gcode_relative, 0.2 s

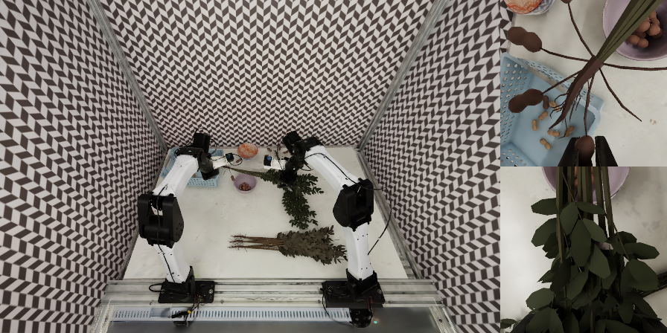R 414 -65 143, 7 35 -93, 98 -21 -1, 78. L 450 233 161, 42 -15 -89, -86 -36 -35, 13. Camera -115 55 888, 63 2 -78, 0 -100 -2

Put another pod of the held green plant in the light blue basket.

T1 G91 G1 X1.2 Y1.4 Z0.5 A0.0 B0.0 C0.0 S73.6
T2 G91 G1 X-2.7 Y12.9 Z0.6 A-0.4 B0.2 C0.2 S9.2
